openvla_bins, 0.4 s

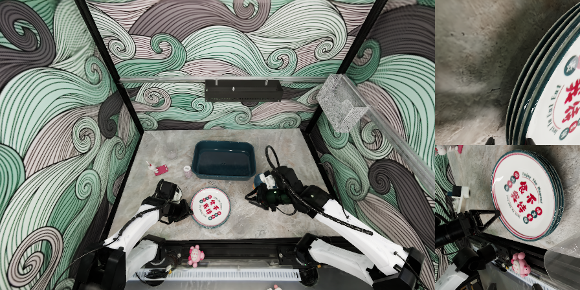R 129 216 703, -72 28 64, 64 63 44, 27. L -134 322 829, 49 44 75, 81 -54 -22, 25. Camera 884, 0 -65 -76

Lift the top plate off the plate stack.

128 128 128 128 128 128 70 129 126 127 126 127 128 0
